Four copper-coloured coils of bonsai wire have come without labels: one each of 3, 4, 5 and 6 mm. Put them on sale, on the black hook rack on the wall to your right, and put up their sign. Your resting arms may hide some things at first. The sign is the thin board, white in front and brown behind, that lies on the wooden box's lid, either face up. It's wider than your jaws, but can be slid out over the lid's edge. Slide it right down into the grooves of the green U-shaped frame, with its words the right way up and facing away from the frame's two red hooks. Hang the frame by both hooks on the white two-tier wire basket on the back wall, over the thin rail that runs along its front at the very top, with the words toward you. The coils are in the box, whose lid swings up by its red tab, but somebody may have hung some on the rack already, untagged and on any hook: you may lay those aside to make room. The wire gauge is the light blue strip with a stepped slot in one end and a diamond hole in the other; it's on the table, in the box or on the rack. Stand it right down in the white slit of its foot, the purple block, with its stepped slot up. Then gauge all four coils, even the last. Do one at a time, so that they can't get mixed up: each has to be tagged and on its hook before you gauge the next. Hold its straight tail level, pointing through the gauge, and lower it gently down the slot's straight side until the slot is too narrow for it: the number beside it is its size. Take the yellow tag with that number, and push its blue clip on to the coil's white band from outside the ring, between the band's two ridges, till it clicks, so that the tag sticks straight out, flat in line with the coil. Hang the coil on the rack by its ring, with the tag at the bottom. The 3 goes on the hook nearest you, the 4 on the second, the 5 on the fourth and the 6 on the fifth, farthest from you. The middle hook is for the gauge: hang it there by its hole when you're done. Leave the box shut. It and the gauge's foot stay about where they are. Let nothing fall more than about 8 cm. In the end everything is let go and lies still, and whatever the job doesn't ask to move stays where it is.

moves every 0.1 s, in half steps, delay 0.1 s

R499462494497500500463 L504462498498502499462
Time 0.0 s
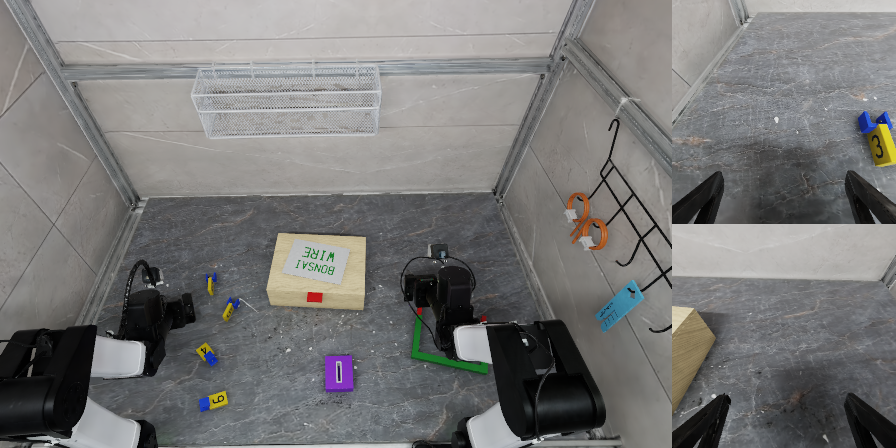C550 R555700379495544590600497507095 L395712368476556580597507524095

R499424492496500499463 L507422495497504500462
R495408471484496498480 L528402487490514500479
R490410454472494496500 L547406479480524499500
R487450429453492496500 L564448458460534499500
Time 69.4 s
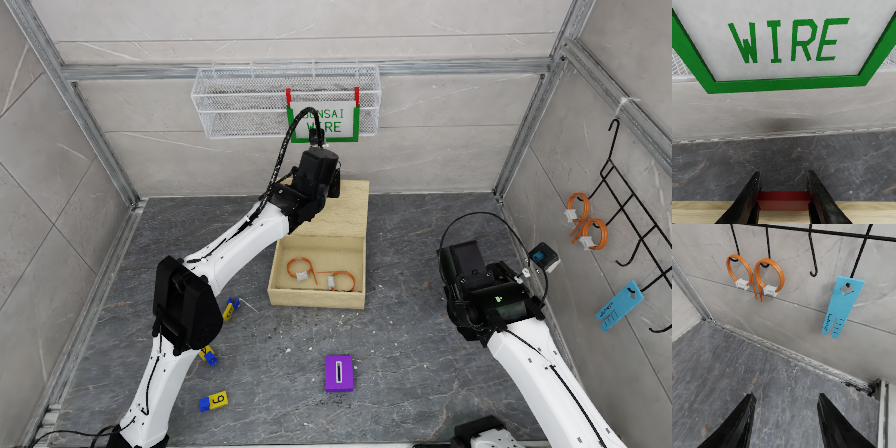C550 R588656339578544545549502413052 L490658425506541591600499494036

R507490488496508492500 L498510496
R510490490496508492500 L499510494
R509488492495506491500 L498510496
R508488493495506491500 L498510496
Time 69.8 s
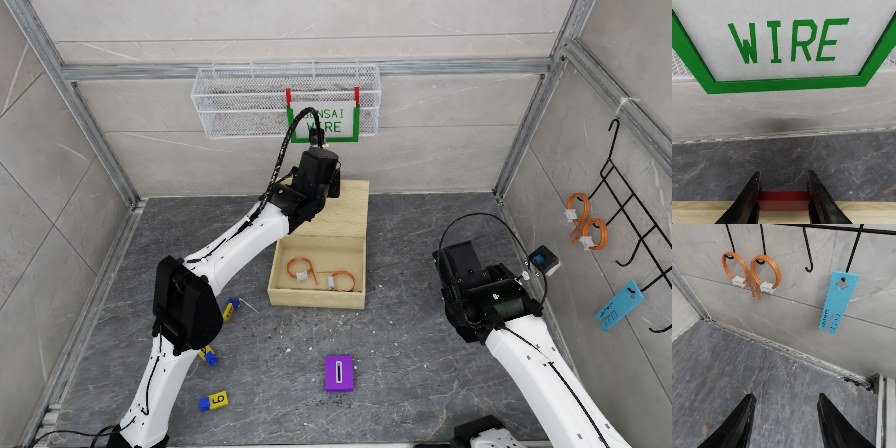C550 R588656338579544543547502412052 L490658425506541591600499494036

R507488495496504492500 L498510496
R505492497498502493500 L498510496
R502496497 L498510496
L498510496
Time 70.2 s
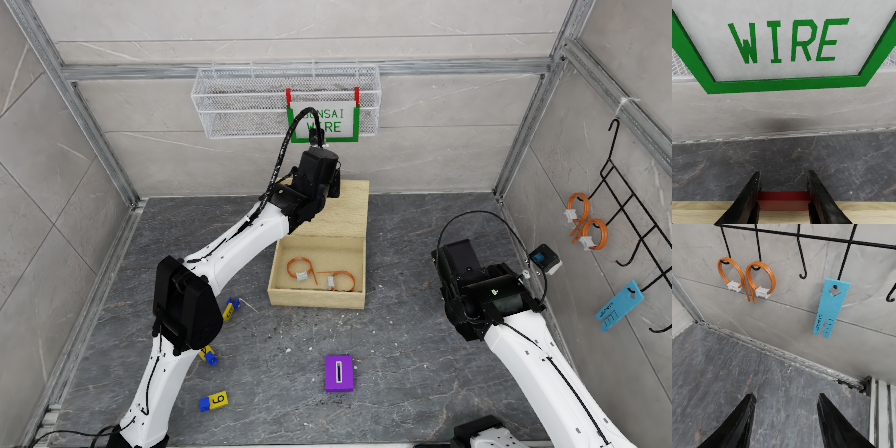C550 R589655337581542541545499411052 L490658425506541591600499494036

L498510496
L498510496
L498508496
L498506496
L498506496
L498506496
L500506497
L498506496
L500506497
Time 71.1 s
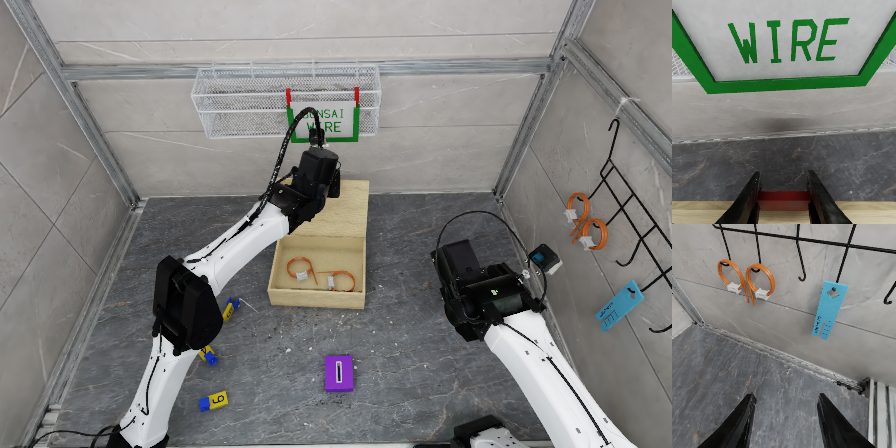C550 R589655337581541541545499411052 L490658425506542591600499494036

L500506497
L500506497
L500506497
L498508499497500500520
L500506497497500500520
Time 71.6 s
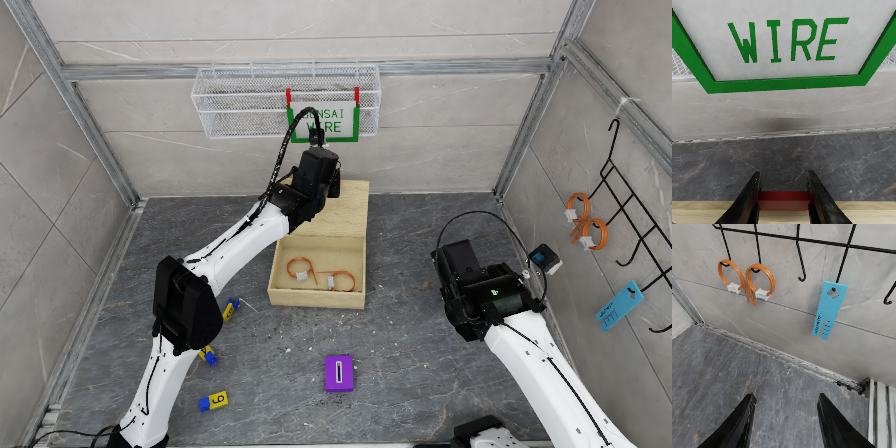C550 R589655337581541541545499411052 L490661424506546589600501492042

L501486506507498495513
L508486503507500495500
L508486503507500495500
L508486503507500495500
L508476499507500495500
L508466493504500495500
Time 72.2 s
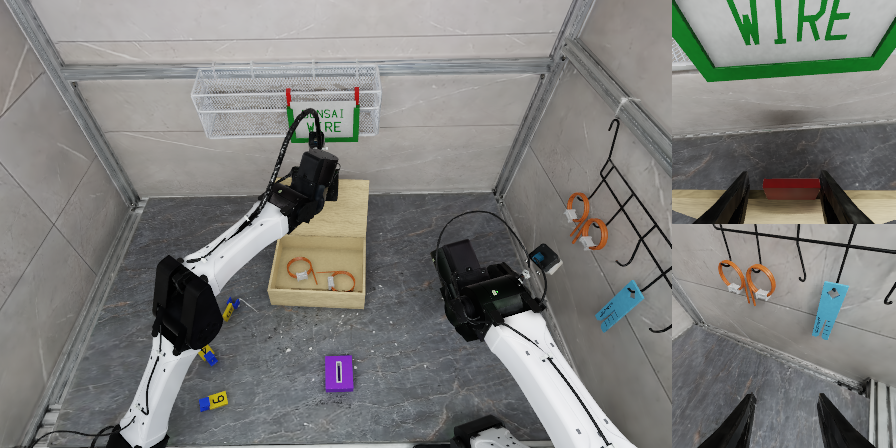C550 R589655337581541541545499411052 L489661424504545589600502494055

L505450468504500495500
L502436443505500497500
L501438447507502495500
L501448432502498494500
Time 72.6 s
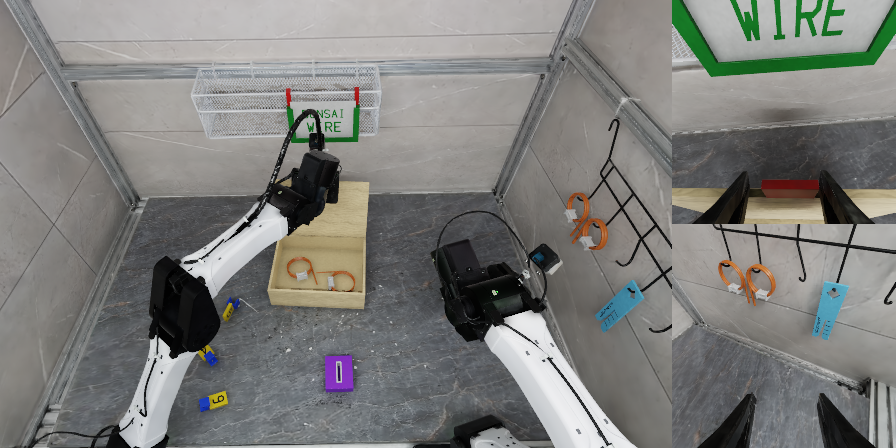C550 R589655337581541541545499411052 L489660418504548588600504493055

L497460429499494492500
L491464437499492492500
R526512500500508497500 L490484436492488491500
R551522500502514494500 L490502439489486491500
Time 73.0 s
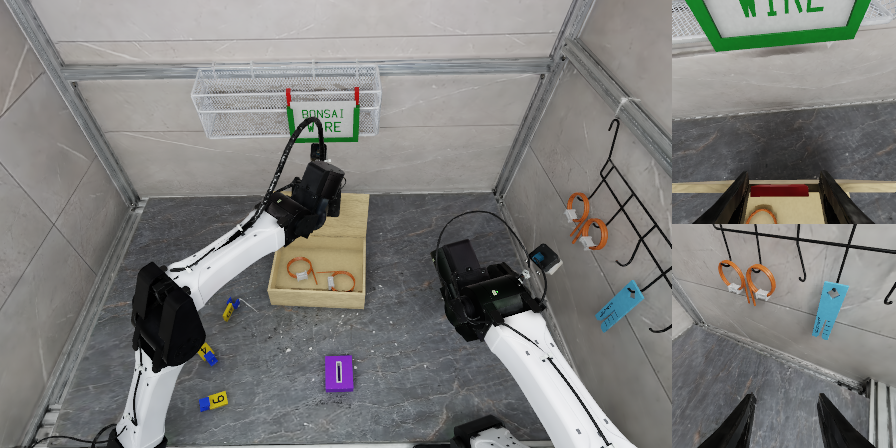C550 R589655338581541541546499411052 L490660408504552585600504494055

R566526501502518491500 L486514440487484490500
R571524507505518491500 L485530432482484494500
R569518516507516491500 L485542432478482495500
R565516518509516492500 L484550436477482497500
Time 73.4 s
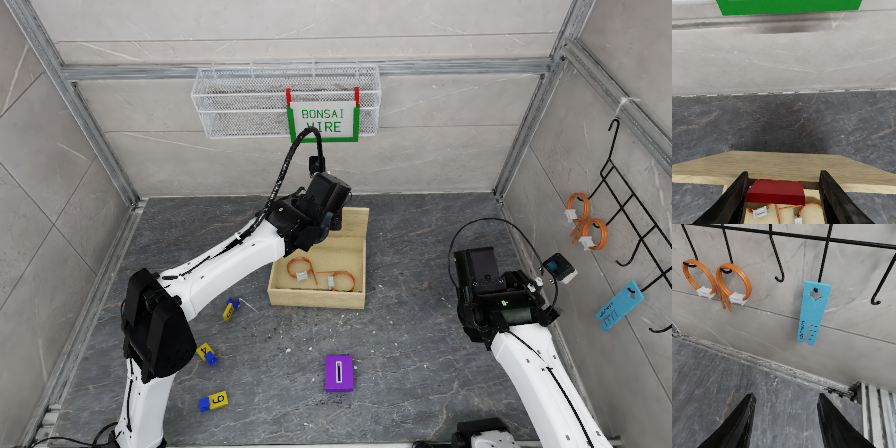C550 R601661335588537529533496406052 L490663397500559581600500500055

R567516522509514492500 L483560435474482497500
R565512524511514493500 L480568438474482497500
R564516522509512492500 L482568445474482497500
R545510523509506495500 L484536469487482494500
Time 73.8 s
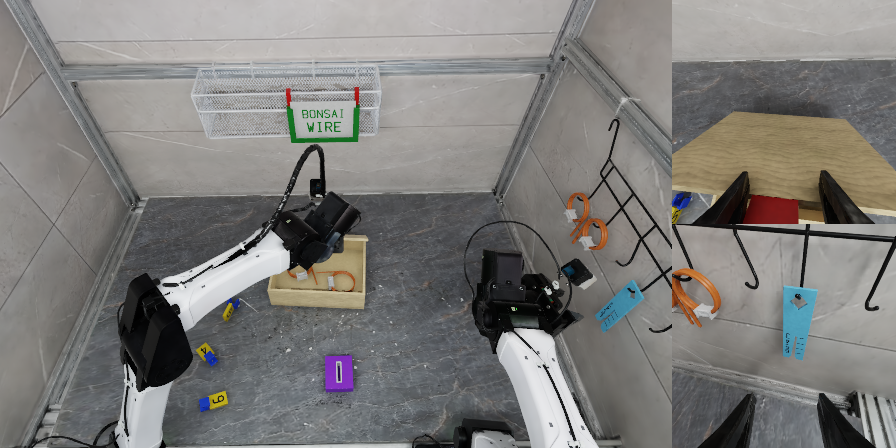C550 R612665335592533520523495403052 L488678384493573568600506504055

R538506523509504495500 L494482498504484485500
R535502520509506495500 L500454516515488481500
R536506516509506495500 L503446525519490482500
R531508512508506496500 L503444528521490483500
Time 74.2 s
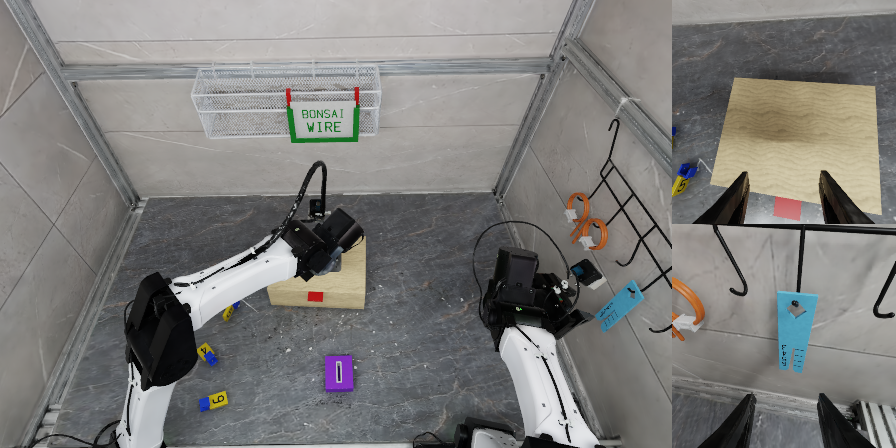C550 R617667336594530516518495402052 L487683380490577562599508506055

R527504511508504496500 L505438529521490483500
R523502513508502496500 L504438531521490483500
R521504512507502498500 L505440529521492483500
R523504510507502498500 L505442527520494485500
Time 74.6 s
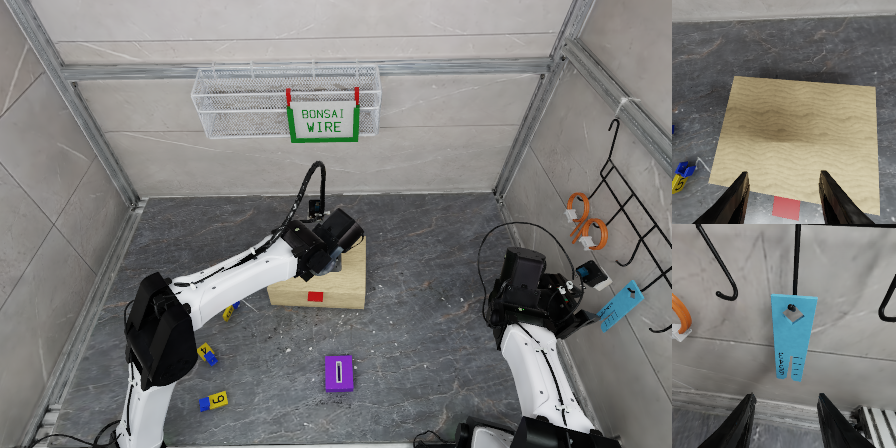C550 R621668336595528514515496401052 L487682381491577564600505508055

R523504510507504498500 L502450520516496490500
R518504509506502499500 L499458514513496493500
R513504510 L497470510509498495500
R508500509 L495486503
